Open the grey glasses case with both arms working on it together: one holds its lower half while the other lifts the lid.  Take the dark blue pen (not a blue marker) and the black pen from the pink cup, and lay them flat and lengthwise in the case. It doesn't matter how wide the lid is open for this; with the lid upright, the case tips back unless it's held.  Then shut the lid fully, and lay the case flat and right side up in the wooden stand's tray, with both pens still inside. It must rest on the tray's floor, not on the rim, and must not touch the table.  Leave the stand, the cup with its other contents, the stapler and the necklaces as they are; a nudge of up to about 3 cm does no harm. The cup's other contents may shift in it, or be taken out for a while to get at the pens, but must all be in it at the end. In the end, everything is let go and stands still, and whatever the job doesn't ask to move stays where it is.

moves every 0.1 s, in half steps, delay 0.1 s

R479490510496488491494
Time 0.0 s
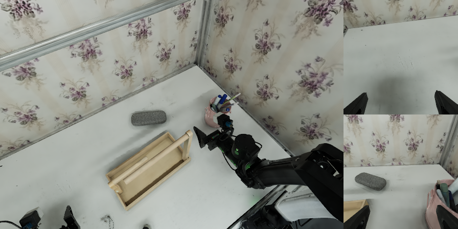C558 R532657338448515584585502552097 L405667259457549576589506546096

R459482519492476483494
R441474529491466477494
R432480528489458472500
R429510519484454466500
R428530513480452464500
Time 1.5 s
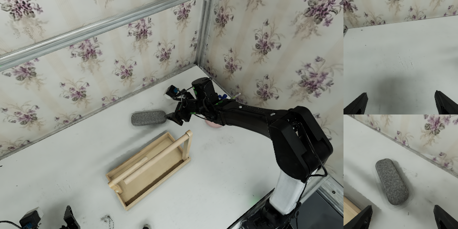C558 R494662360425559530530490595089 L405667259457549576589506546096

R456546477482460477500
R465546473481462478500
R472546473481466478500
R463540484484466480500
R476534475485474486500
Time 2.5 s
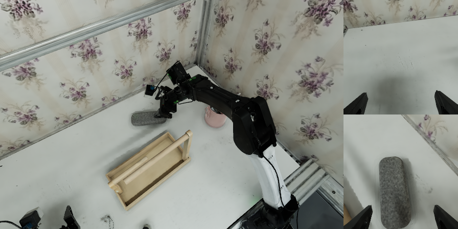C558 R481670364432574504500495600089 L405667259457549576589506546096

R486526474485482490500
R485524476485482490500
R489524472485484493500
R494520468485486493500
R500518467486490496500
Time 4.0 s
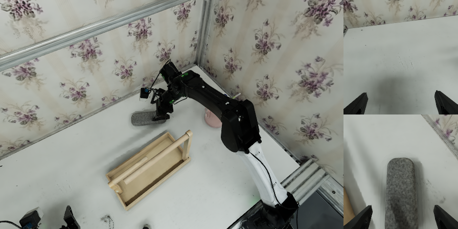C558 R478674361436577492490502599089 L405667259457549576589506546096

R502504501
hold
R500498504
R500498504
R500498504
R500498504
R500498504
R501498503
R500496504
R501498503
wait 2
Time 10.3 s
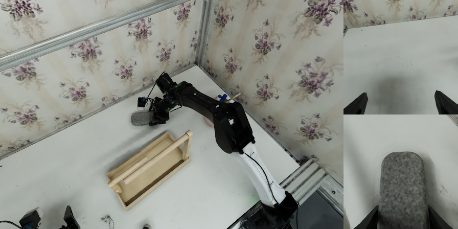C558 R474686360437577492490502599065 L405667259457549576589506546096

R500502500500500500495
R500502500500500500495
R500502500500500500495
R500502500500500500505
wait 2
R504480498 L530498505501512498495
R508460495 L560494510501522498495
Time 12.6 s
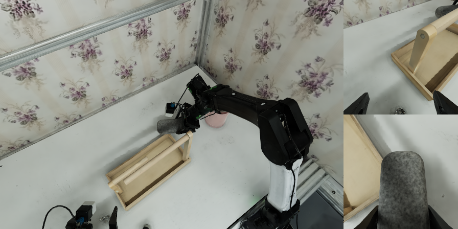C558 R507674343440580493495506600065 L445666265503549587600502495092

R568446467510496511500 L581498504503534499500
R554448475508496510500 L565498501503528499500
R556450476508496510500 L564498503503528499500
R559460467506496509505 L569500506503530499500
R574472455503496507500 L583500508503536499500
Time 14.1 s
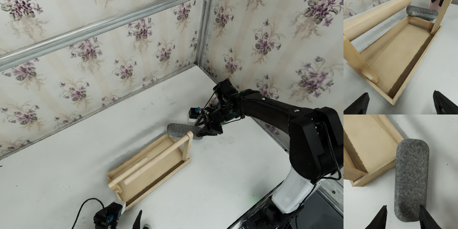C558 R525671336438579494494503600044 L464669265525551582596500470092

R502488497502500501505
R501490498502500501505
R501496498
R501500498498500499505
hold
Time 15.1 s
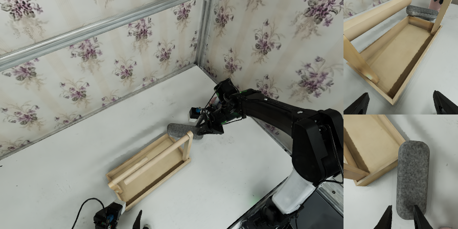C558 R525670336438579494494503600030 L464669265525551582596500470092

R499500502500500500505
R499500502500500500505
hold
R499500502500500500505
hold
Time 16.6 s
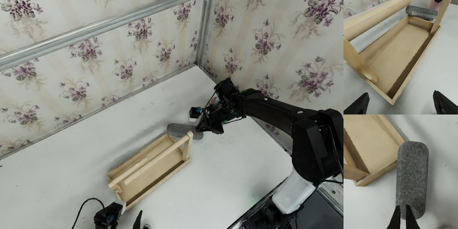C558 R525670336438578494494503600007 L464669265526551582595500470092

R500502500500500500505
R500502500500500500505
hold
R500502500500500500505
hold
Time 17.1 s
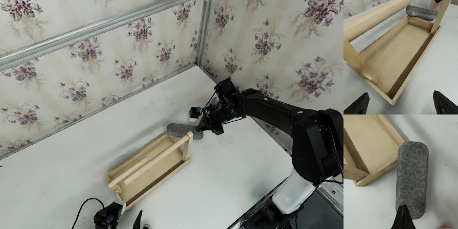C558 R525670336438578494494503600000 L464669265526551582595500470092

R500502500500500500505
hold
R492502502501502498540
R482502505501504498540
R477502509502506497540
R471502512503506495540
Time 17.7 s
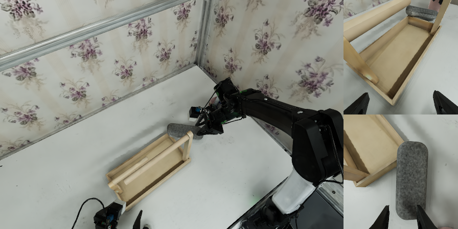C558 R524670336438579495496504600047 L464669265526551582595500470092

R467502515504506493540
R468500517504508493522
R471500519504508493506
R472502518504508493500
R475510517503508495500
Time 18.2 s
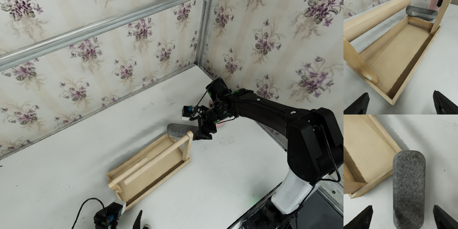C558 R519670338441581497499503600088 L464669265526551582595500470092

R477518514505508496500
R483528513505506496500
R486534510504504498500
R491538506
R497534501
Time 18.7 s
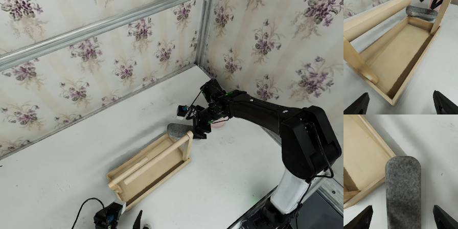C558 R515674340441581500502502600088 L464669265526551582595500470092

R496530500
R496526500
R496528500
R498530496
R496530495
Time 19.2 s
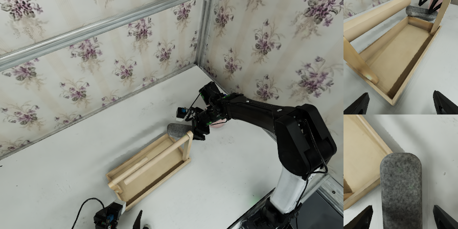C558 R515677340441581500503502600088 L464669265526551582595500470092

R496528495
R496522495
R498516496
R499512497
R500512496
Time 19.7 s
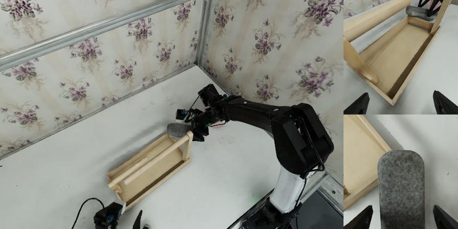C558 R514679340441581500503502600088 L464669265526551582595500470092

R500512496
R500512496
R500512496
R499508497
R500504500
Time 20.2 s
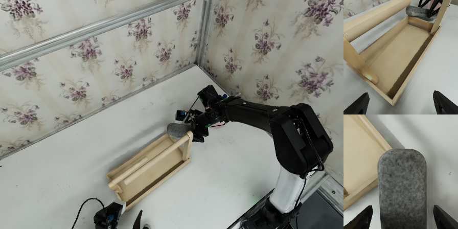C558 R514681339442582500503502600088 L464669265526551582595500470092

hold
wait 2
R497504498
R494508498
R495508497
R497504498
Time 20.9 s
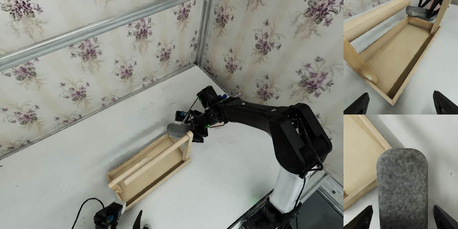C558 R514681339442582500503501600088 L464669265526551582595500470092

hold
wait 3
R500500500500500500493
R500500500500500500493
R500500500500500500486
R500500500500500500486
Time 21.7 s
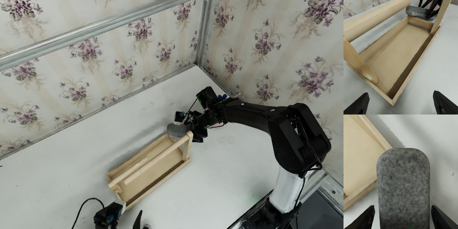C558 R514682339442582500503502600077 L464669265526551582595500470092

R500500500500500500486
R500500500500500500486
R498500499500500500486
R498500499500500500486
R500500500500500500493
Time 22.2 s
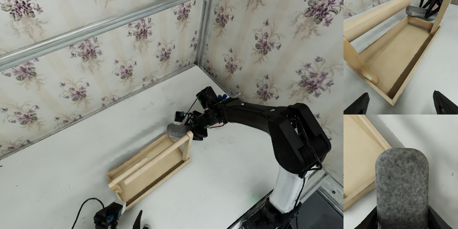C558 R514682339442582501503501600065 L464669265526551582595500470092

R498500499500500500493
R500500500500500500493
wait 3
R502470497
R506440494
R506440494
R521428485504498498490 L529492507501512498500
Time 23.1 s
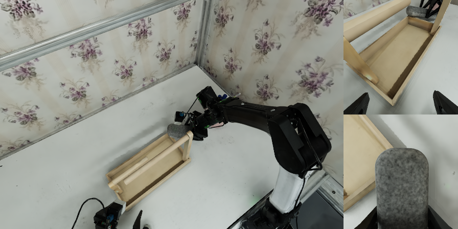C558 R515680337444583498503505600065 L464669265526551582595500470092

R535420479508496498490 L559484512502524497500
R540422478508496498490 L567482514502528497500
R559436474509494496490 L572494513499530497500
R575458467507492493490 L576512508497532498500
R575472472505494492490 L566518504495530497500
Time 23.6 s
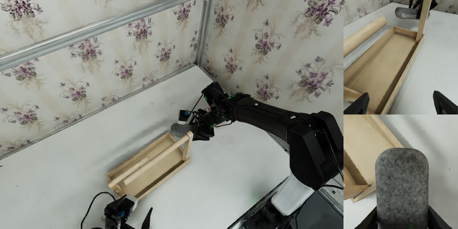C558 R521671333446584499501502600065 L476664268540547579589501455092

R577482468505492492490 L569520506497532498500
R578486467505488492490 L573516511501534498500
R570488471507488493490 L569514511501532498500
R567494462507486493490 L572514513502532497500
R563500450508484491490 L576514515504534498500
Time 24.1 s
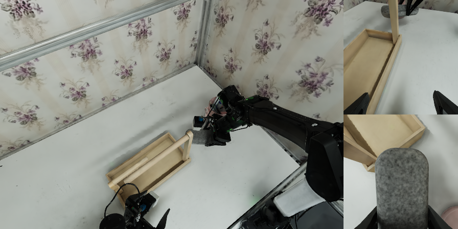C558 R536672326452588497497502600065 L491668270557548567577499436092

R557502448505484492490 L571514515504532498500
R548500440505484492490 L570514514504530498500
R537500434507484493490 L565514513504528498500
R535502418506484490490 L570514516502530497500
R526496441506488494490 L550514511501524498500
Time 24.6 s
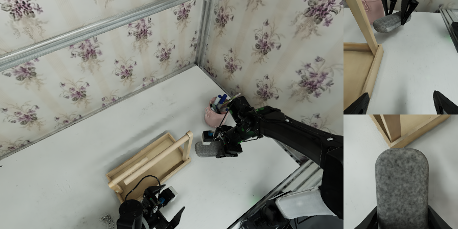C558 R544675314458590495491502600065 L504669274568547557564500423092

R520494439506488494490 L548516510499524497500
R517496433504488493490 L550524508499526497500
R520500416504486490490 L561532508498530496500
R516496434503490492490 L547532501495524497500
R528500437502492494490 L543534499495526497500
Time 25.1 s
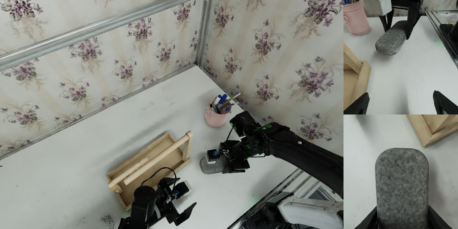C558 R546676300462592493482499598065 L515671278577544547551501414092

R540506438501494491490 L542536501498528496500
R548508429499492490490 L544544505498530496500
R537504443498492492490 L534544495495524497500
R526514462499492494490 L527548491496524495500
R518524476500494496490 L523550491496524495500
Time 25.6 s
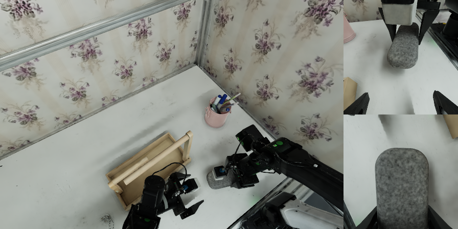C558 R552678290466594493479500598065 L522674280584541536539502408092

R513528483499494497490 L521554492497526493500
R509520494504496500490 L517550492497522493500
R503514502506496502490 L514540490499520494500
R502506504506496502490 L509528489498514496500
R500506504506496502490 L505520492498510496500
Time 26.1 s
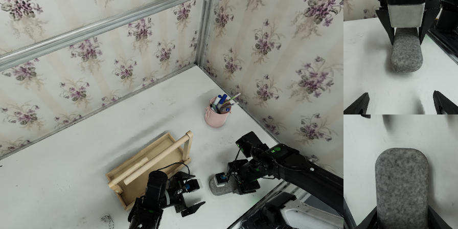C558 R554683287469594491479503598065 L525680281588539526528501404092

R500508504505496503490 L502518489497506498500
R501514503 L499522490494504498500
R502514501 L499524490494504498500
R501512503 L499524490494504498500
R500506504 L500520493
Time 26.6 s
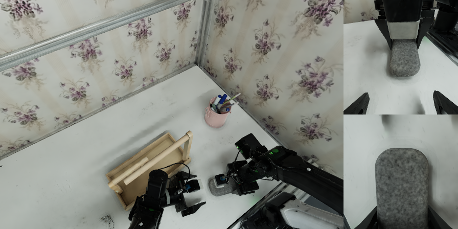C558 R554686287468594492478501597065 L525681280589538524526501403092

R502504501 L499510494
R502504501
R503504499
R503504499
R503504499
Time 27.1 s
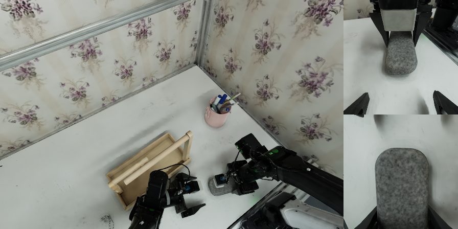C558 R554686287468594492478501597065 L526683279590538523525499403092

R503504499
R503504499
R503500499500498500529
R503494499500498500529
R503492499498494511518
R506490499493488522500
R504488498490484531500 L521506504499500502492
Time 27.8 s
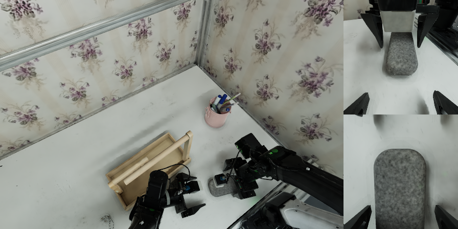C558 R555686288465593492477500597092 L526683279590538523525499403092

R499488490487480535500 L541510507499502502492
R490484486492478531500 L543512511
R488480490495480530500 L544512514499498502495
R488480492496482528500 L533512519499496502495
R492480495494486527500 L528508523499494502500
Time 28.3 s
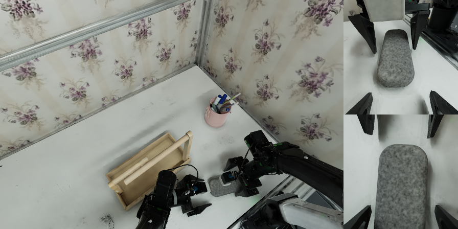C558 R556687288454587483470503595092 L533684279591538519520500402080

R490480496497488524500 L525508521499494502500
R492478495498488522500 L520508517499494502500
R492478495498492518500 L514506516499492502500
R492480495499494513500 L511510516499492502500
R492482495498496511500 L511514516499492502500
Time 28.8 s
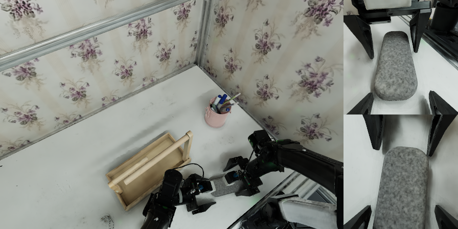C558 R555686288448583480465501594092 L536685280591538519520500402080

R493482496496498510500 L511518516499494502500
R494482494496498507500 L509516515496494502500
R496486495497500505500 L508508514499494502500
R499492494 L505504515499494502500
R500496496 L503502514499494502500
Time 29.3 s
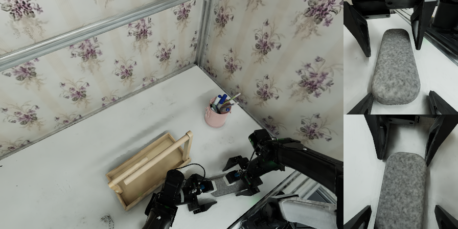C558 R554685287445581478464501593092 L538687280591538519520500402080

L503502514499494502500
L502504511499494502500
L502504511498494503500
L502504508499494502500
L500504507
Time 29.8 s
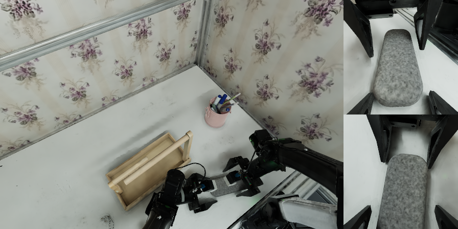C558 R554684287445580478464501593092 L538687282590538521522501402080

L499504502
hold
hold
hold
hold
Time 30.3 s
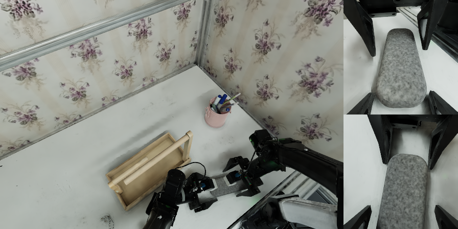C558 R554684287445580478464501593092 L538688282590539522523500403080

L500500500500500500492
L501500498500500500492
L501500498500500500484
L501500498500500500484
L499500497498500499484
L498502499498500499484
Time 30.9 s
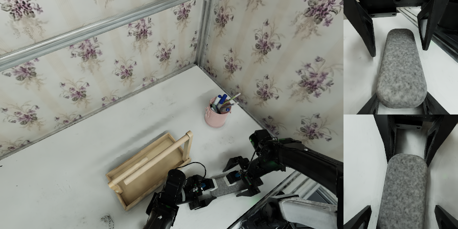C558 R554684287445580478464501593092 L538687282590539522523500403062

L498502499500500500492
L498502499500500500492
L498502499500500500492
hold
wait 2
R500506500
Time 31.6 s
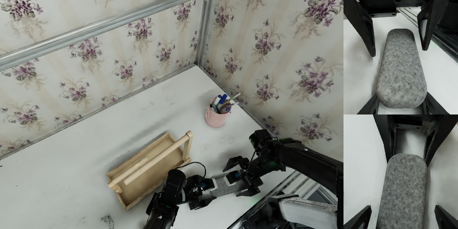C558 R554684287445580478464500593092 L538687282590538522524500403062

R500512500
R500518500
R502520497
R502516497
R502512497
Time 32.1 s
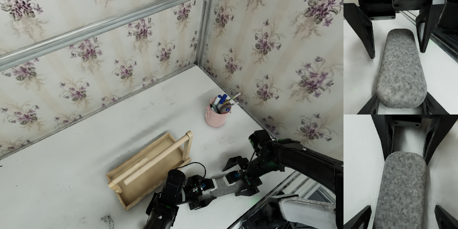C558 R554686288445581479464499593092 L538687282590538522524500403062

R500508496
R502508494
R501506491
R501506491
R503506492
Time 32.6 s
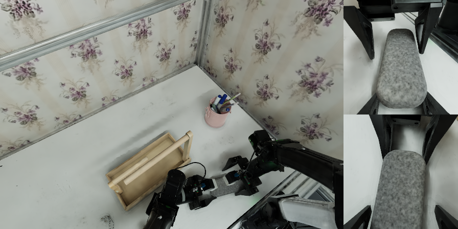C558 R554686288445581479464499593092 L538687282590538522524500403062

R500504496
hold
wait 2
R498500506
R498500515
R497498519
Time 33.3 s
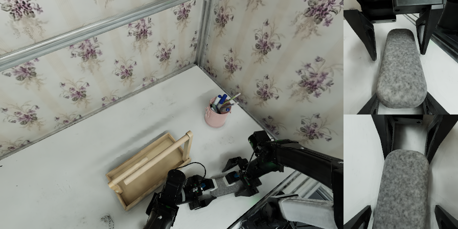C558 R555687287445580477464502593092 L538687282590538522524500403062

R494496527
R494494527
R495494523
R496494517
R498494515
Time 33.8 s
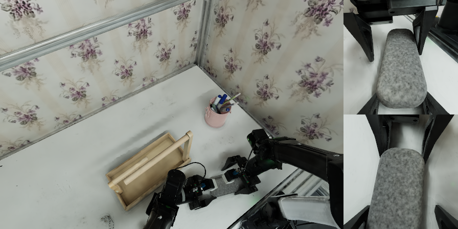C558 R554688289445580477464502593092 L538687282590538522524500403062

R496486517
R496480517
R498472518
R496468517
R497464519
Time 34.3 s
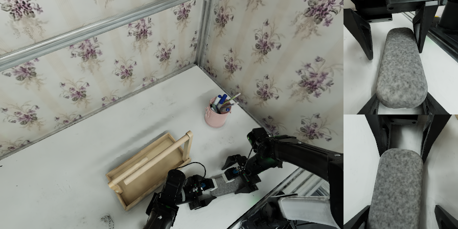C558 R554685290445580476465503593092 L538687282590538522524500403062

R496460521
R496458526
R493454529506500502500
R491452537506500502500
R489450543508500503500
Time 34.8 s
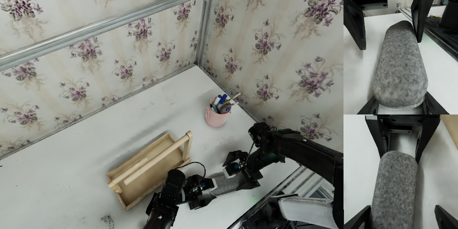C558 R554679292445580476465505594092 L538687282589538523524500403062

R487454551508500503500
R486462555508498503500 L502500497
R487474546
R489484536
R490490522
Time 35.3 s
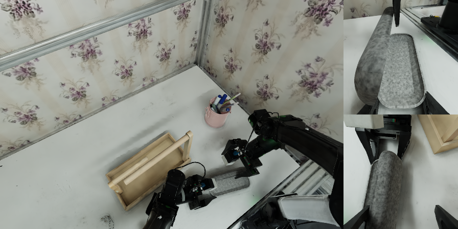C558 R552673301445581478465502594092 L538687282590538522524500403062

R492490521
R491488525
R490488527
R491488525
R493490519
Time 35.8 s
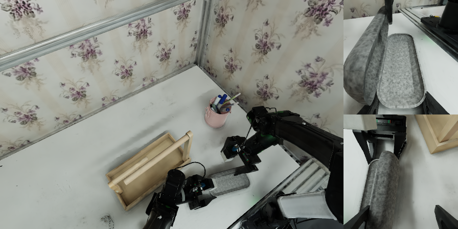C558 R552672304445580477465503594092 L538687282590538522524500403062

R493492515
R494494510
R495494508
R495494508
R494496506
